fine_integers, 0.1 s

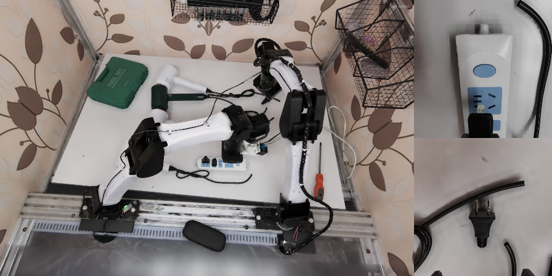R 496 -261 79, 22 -19 -96, -74 -68 -3, 54. L 193 -108 84, 1 -1 -100, -100 -3 -1, 14. Camera -131 -35 833, 47 2 -88, 5 -100 1
49565,-26107,7915,27664,-12238,4282,5377,19273,-10763,8440,22532,-21857,252,1400

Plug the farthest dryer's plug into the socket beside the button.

49573,-26137,7916,27660,-12247,4285,5437,19456,-10873,8258,22537,-21798,180,0
